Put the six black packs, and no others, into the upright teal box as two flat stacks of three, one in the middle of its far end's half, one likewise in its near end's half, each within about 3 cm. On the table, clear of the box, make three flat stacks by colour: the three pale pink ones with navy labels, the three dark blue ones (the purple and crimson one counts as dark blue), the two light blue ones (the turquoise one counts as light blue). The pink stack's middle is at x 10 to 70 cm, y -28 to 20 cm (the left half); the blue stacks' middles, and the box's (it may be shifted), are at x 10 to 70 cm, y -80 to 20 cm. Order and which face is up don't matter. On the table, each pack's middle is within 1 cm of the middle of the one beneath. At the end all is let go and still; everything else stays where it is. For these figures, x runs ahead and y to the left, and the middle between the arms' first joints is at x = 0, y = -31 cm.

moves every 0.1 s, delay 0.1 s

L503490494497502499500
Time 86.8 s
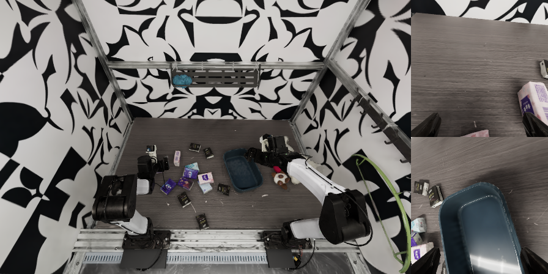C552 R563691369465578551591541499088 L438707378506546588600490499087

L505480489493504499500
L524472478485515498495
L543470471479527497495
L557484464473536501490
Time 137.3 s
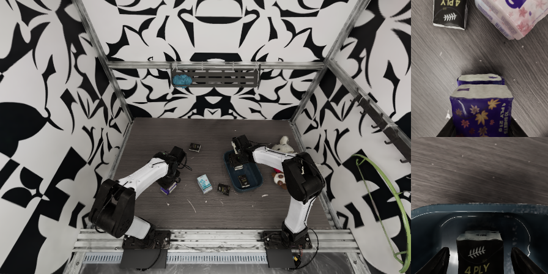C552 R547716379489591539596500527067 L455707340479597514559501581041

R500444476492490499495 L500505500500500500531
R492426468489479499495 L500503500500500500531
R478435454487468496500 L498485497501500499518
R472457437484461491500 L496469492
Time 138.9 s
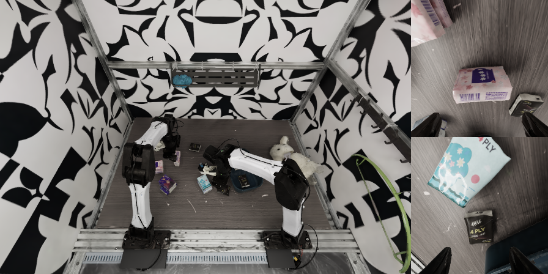C552 R521704340500600499534501594062 L463705382519598502506497600086

R504495499 L503504502499495497500
R503497498 L502504500498496498500
R502498498 L501505499498497499500
L500504499498497499500
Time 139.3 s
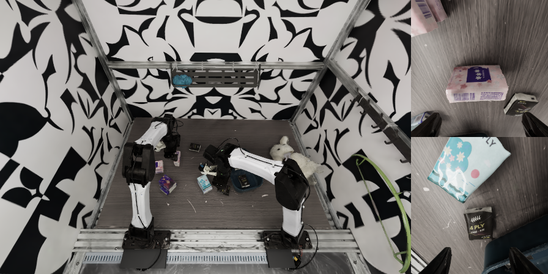C552 R522704340502600499534501594062 L463705383520598503503497600086

L500504499498498499500
L500503499
L500502499
hold
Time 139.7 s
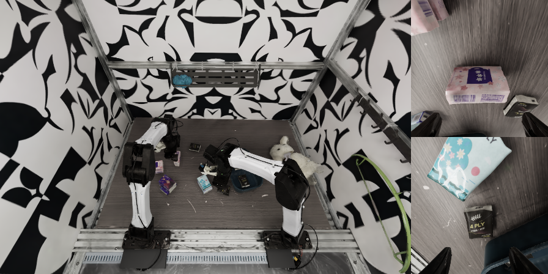C552 R522703339502600498534501594062 L463706383521598502502498600086

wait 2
R497506502501499502500 L501504498498502501500
R494513503502497504500 L502508497497504501500
R496525502502495503500 L503511497497504501500
R499535500501494501500 L502511499498504501500
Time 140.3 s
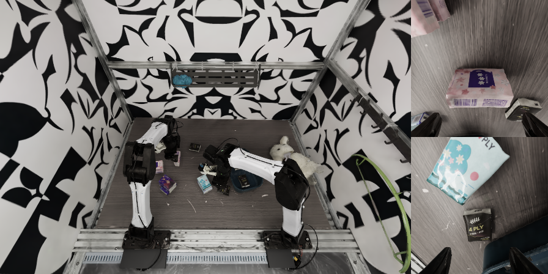C552 R522706340500600500532500595062 L463709382521598499502501600086

R502533498500496500500 L502505500500504500500
R503529497499497499500 L501501500501503500500
R502523498 L502500501501503500500
R502517498 L502499501
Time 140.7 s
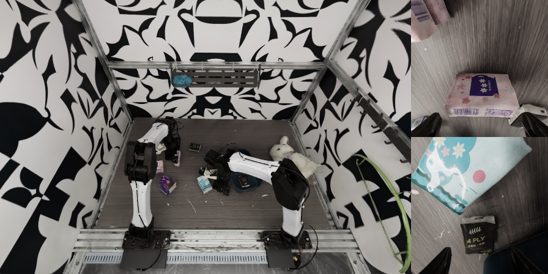C552 R522712339500600500529500596062 L463711382521598497502502600086

R502513498 L503505504502503500500
R503511497 L503512506504503500500
R502516498 L502521506503502500500
R501520499499500499500 L502527504
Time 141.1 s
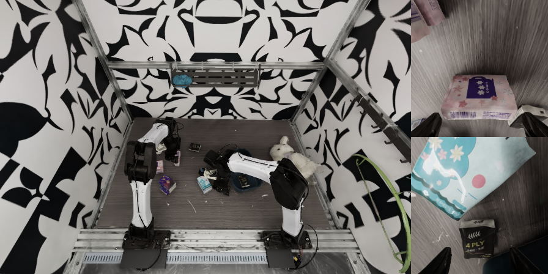C552 R522713340500600500529500596062 L463713383521598498503501600086

R500525499 L501526502501502500500
R500527499 L501522499500502500500
R502525498 L501513500
R504522497499500499500 L502505502
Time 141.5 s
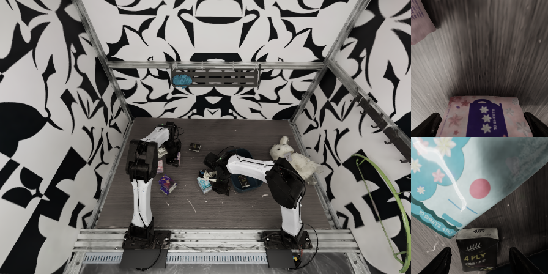C552 R522718340500600500529500596062 L463720382520598497503503600086

R503515498 L502501503
R501510499 L501501502
R501508499 L501501501501501500495
R502508498 L501501501501501500495
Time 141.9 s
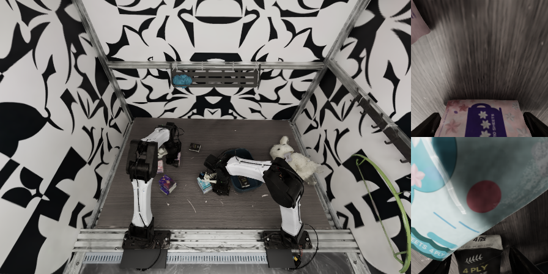C552 R522721339500600500529500596062 L463721382521598497504502600085

R502508498 L501501500500501500490
R503507497 L500500500500501500490
R502504498 L500500500500501500490
L500500500500500500490
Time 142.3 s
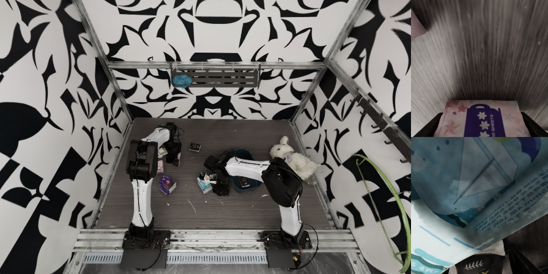C552 R523723339501600499529500596062 L463721382521598498504501600071

L500500500500500500490
L500500500500500500490
L500500500500500500490
L500500500500500500495
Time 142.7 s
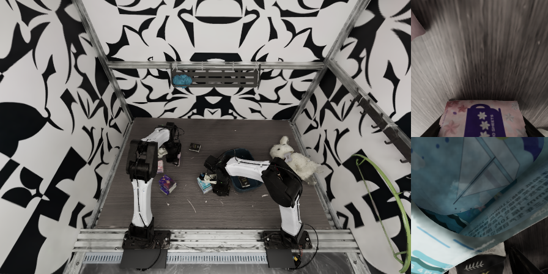C552 R523723339501600499529500596062 L463721382521598498504501600064

L500500500500500500495
R500500499499500500495 L500500500500500500495
R500500499499500500495 L500500500500500500505
R500500499499500500490
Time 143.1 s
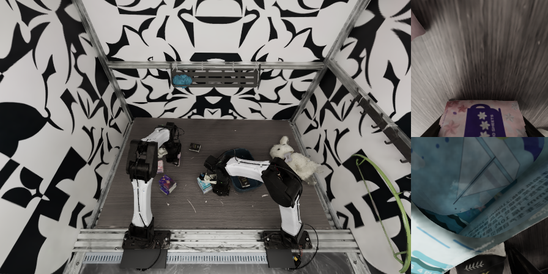C552 R523723339501600499529500596058 L463721382521598498505501600064

R500500499500500500490
R500500499500500500490
R500500499500500500490
R500500500500500500490
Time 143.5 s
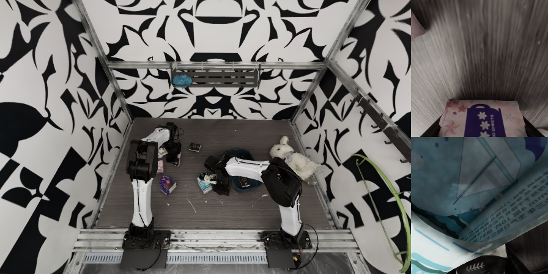C552 R523723339501600499529501596045 L463721382521598498505501600064

R500500500500500500490
R500500500500500500490
R500500500500500500490
R500500500500500500495
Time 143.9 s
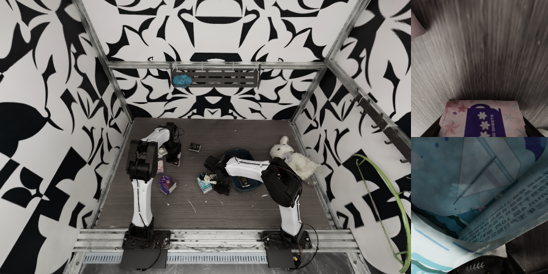C552 R523723339501600499529501596038 L463721382521598498505501600064

R500500500500500500495
R500499500500500500495 L500477497
R500499500500500500505 L499454494502500500500
R504476497 L495443493503509505500
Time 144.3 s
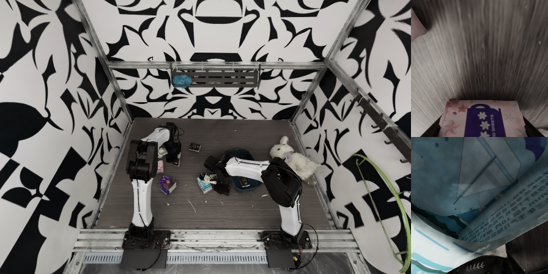C552 R523723339501600499529501596038 L463720382521598497504503600064

R508452494 L491435496505518510500
R512427492499511499500 L489438501509530515500
R513407494500522500500 L487448501511539519500
R515401506503535504500 L482457494511544520500
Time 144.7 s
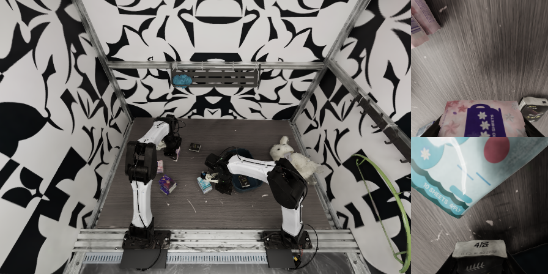C552 R525713337503600497531502595038 L463707383514599499522498598064

R524406514504544505500 L478459491512546520500
R548433523503549504500 L474460494516547519500
R566457528501551503500 L474464496520547518500
R570490532501550503500 L474470499523548517500
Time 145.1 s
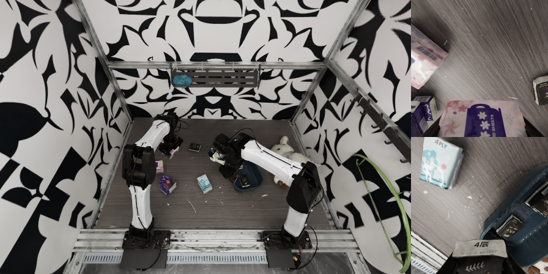C552 R535686347497600503571500571038 L457698378498600506567496575064

R561513536503548505500 L474474504525548515500
R537528520502537503500 L474476505527549513500
R517529510502529502500 L474477506528549512500
R501523506501517501500 L475477503529550509500
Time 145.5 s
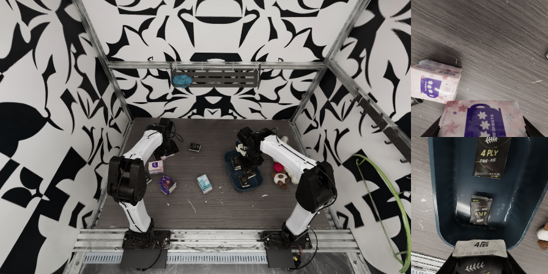C552 R554695352501600498594500535038 L449697372496597523593495535064

R497520508500511500500 L481476502529552505500
R496513509500507500500 L485477499528554502500
R496508506501505500500 L488478496527555499500
R497501505502503501500 L489478496528555498500
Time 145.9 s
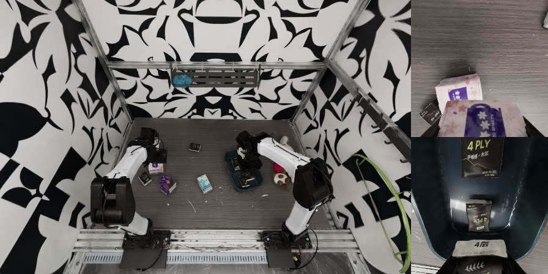C552 R554701352502600496596499528038 L441697366508593537600493496064

R498497505503503501500 L489478496529555497500
R498497505503502501500 L488488494525552494500
R498497504503502501500 L488499490519549492500
R498497504502502501500 L489503494515542496500
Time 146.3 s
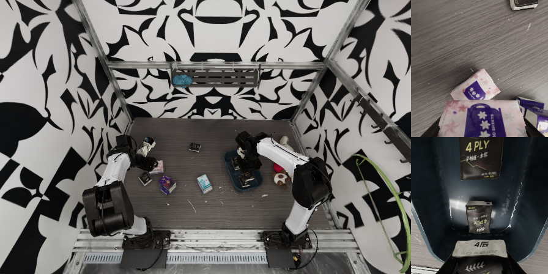C552 R554701353502600496596499527038 L433697362532585542587490452064

R499497503 L489497501516536499500
R500497502 L496485506517525501500
R499497502 L500480508515516501500
R499497502 L504483506510509500500
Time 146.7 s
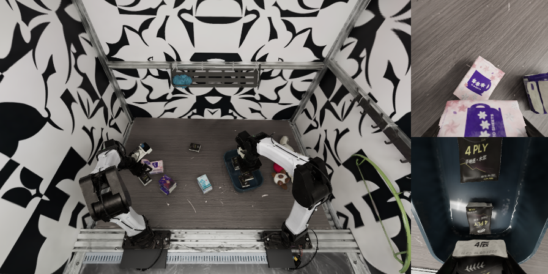C552 R554701353501600497597499525038 L428700361547580537568494427064

R499497501 L503485506508505499500
R500497502 L502485507507503499500
R500498501 L501486507506502499500
R499498501 L501487506505501499500
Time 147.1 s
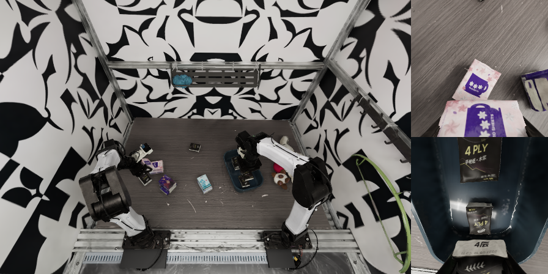C552 R554701353501600497597499525038 L429699361549579537564496424064

R499498501 L500491504504500499500
R499498501 L500494501
R500498501 L500496500
R500498501 L500497500
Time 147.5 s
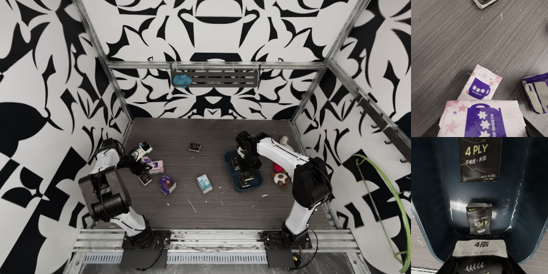C552 R554701353501600497597500525038 L429697362550577539564498423064

R500498501
R499498501
hold
hold
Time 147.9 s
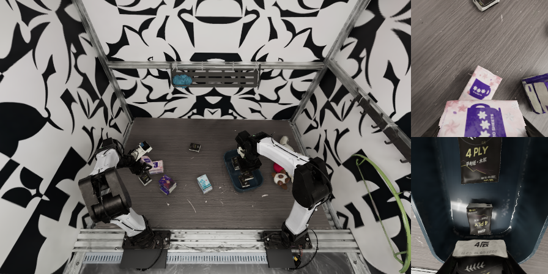C552 R554701354501600498597500525038 L429696362550577540564498423064

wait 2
R499506503501500501500 L504497506505500495500
R497511508503499501500 L507493511511501490500
R497522508503499501500 L511490516519502483500
R498533505 L513487520525503479500
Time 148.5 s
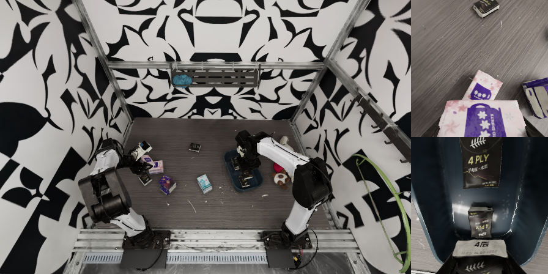C552 R553701355499600501597500525038 L430695364553572544564499423064

R501540499 L514486522530505477500
R502542497497499499500 L513485524533506476500
R503538495496499498500 L512493521531505477500
R504533493495499497500 L510501518527504478500
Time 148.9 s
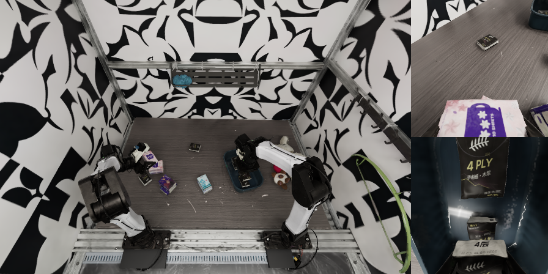C552 R552708356498600502597501525038 L434693368567546558563506423064

R503525493495499498500 L508518510515501481500
R503519494496499498500 L506529506506500484500
R503517494496499498500 L503528503500500489500
R504517492495499497500 L502524501498500493500
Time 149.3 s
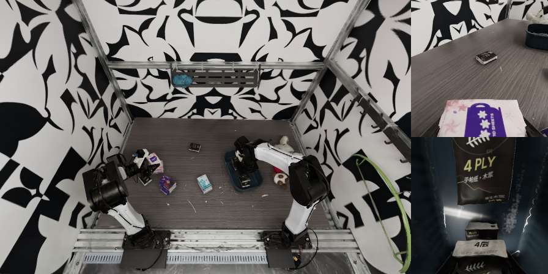C552 R552711356498600503597501525038 L437702370574525563564501424064

R504520492495499497500 L501512502500500497500
R504522491495499497500 L501507501
R504519492495499498529 L502506500
R503513495497499499529 L502506500
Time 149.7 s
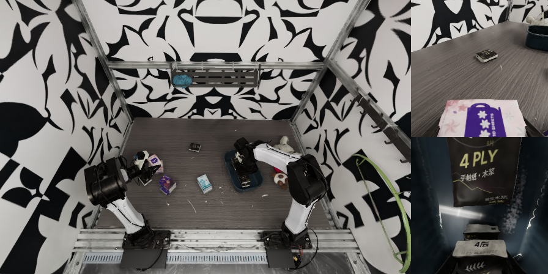C552 R553715355500600500597500525049 L437704370574522563565500424064

R502510497498499499518 L502507499
R502510496497499499500 L502508499
R503510495497499498500 L502507498
R503510495497499498500 L501505499
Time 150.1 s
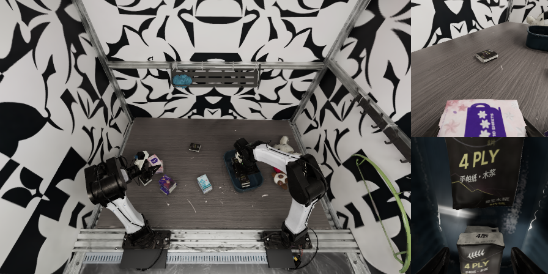C552 R553715355499600501597501526066 L437705370574522563565499424064

R504487493498499499500
R504462492501499500500
R493441503508494503505
R482424517516489506505
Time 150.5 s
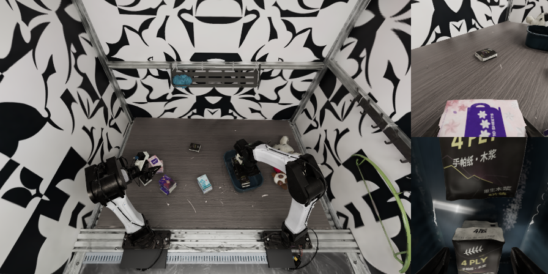C552 R554711353501600498596500527068 L438706370575522563565498424064

R460445538519482508500 L500503500
R444475547518477507500 L500506500
R433497551516474507500 L500505500500500500523
R429504553517473509500 L500503500500500500523
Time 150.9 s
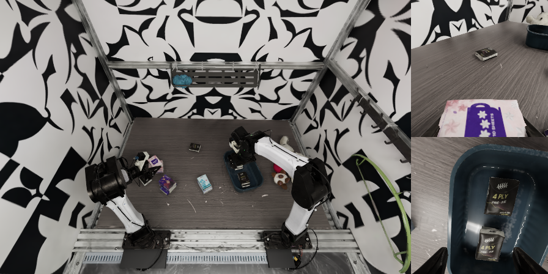C552 R542698364491599514591502542071 L438707370575522563565498424068

R427496554518473513500 L502483497499500499514
R424486555520472517500 L503466494
R422484554519472519500 L498465478484498507500
R423488549516471519500 L493470463470497516500
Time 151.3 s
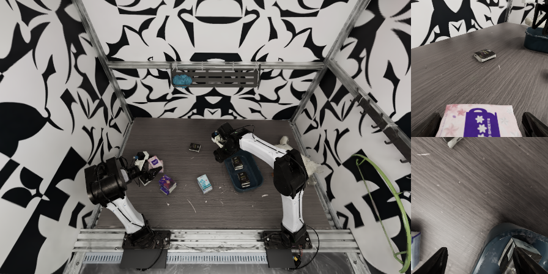C552 R519701382474593525574503567071 L438701368575523562565496424086

R423491547514470520500 L473489459467494531500
R422490547514470521500 L459508452466493543500
R426495545514471521500 L459523450466494544500
R432501542513473521500 L465531454469497541500
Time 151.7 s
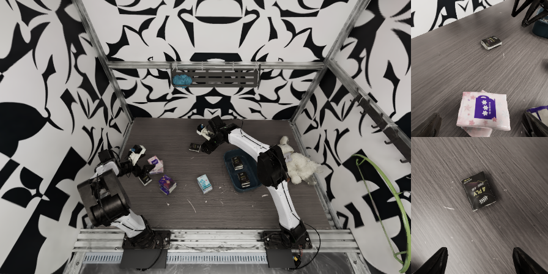C552 R500703396455585526556505583071 L429695364560552561571501429086

R454511529511478516500 L482532466474499528500
R473518518509483511500 L492526479480499519500
R487511505505489507500 L498522487485500510500
R490497506505494507500 L499523489486500504500
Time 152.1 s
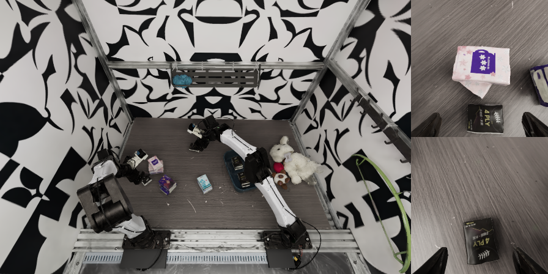C552 R487711404439577521537503593071 L424703356542578547570504429086

R493492506504496506500 L497519490489499502500
R495493504503498505500 L497513491491499502500
R495494503502498504500 L497504493495499503500
R496494503502499503500 L498502494496499502500
